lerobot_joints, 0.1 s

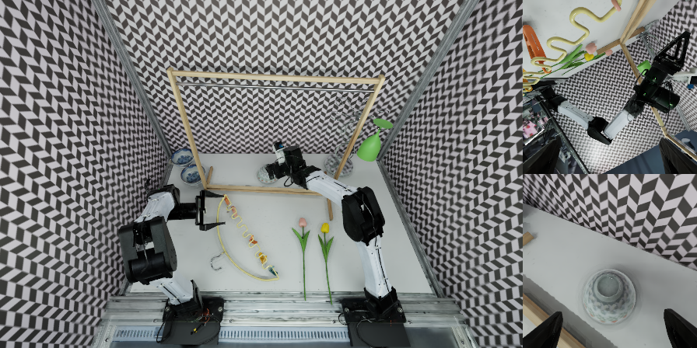R joints 29 129 103 -8 1 0, 554 9 141, 72 40 -57, 49 -87 0, 94. L joints 16 95 62 -68 74 -49, 293 224 190, 21 -94 -28, 88 5 47, 94. Camera -108 72 902, 62 0 -78, 0 -100 0
{"right_j1.pos": 28.9, "right_j2.pos": 129.5, "right_j3.pos": 103.5, "right_j4.pos": -7.5, "right_j5.pos": 0.5, "right_j6.pos": -0.3, "right_grip.pos": 99, "left_j1.pos": 16.3, "left_j2.pos": 95.0, "left_j3.pos": 62.4, "left_j4.pos": -67.7, "left_j5.pos": 74.3, "left_j6.pos": -49.1, "left_grip.pos": 99}

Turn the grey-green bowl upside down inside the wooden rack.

{"done": true}
